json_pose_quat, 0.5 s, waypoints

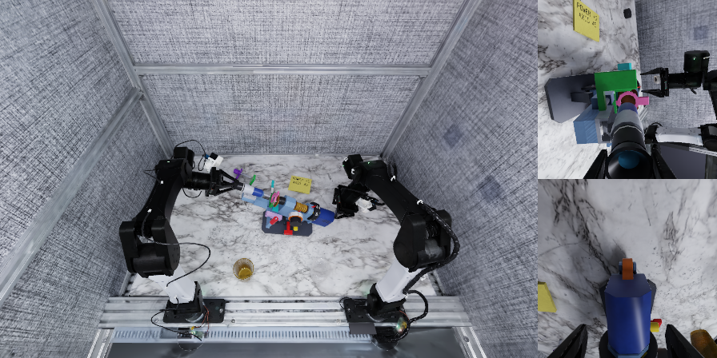R 319 -206 137, 1 25 -97, -100 9 1, 62. L 349 179 256, 18 -89 -41, -11 -43 90, 34. Camera -132 55 878, 63 0 -78, 0 -100 0
{"right": {"position": [0.319, -0.206, 0.137], "rotation": [0.092, -0.668, 0.733, 0.090], "gripper": 0.062}, "left": {"position": [0.349, 0.179, 0.256], "rotation": [0.533, 0.839, 0.003, 0.106], "gripper": 0.034}}

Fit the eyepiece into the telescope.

{"left": {"position": [0.352, 0.179, 0.252], "rotation": [0.557, 0.778, -0.191, 0.221], "gripper": 0.031}}
